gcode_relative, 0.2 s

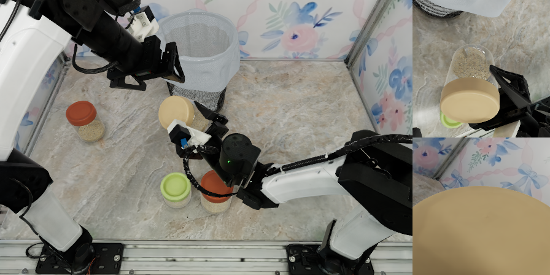R 280 44 210, 81 59 4, 42 -62 66, 83. L 276 93 336, 24 -44 -86, -18 -90 41, 94. Camera -121 -1 714, 56 0 -83, 1 -100 0

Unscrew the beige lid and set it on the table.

T1 G91 G1 X-0.1 Y0.2 Z-0.5 A0.0 B0.0 C0.0 S66.7
T2 G91 G1 X0.2 Y-0.5 Z-1.6 A0.3 B0.4 C-0.1 S93.6
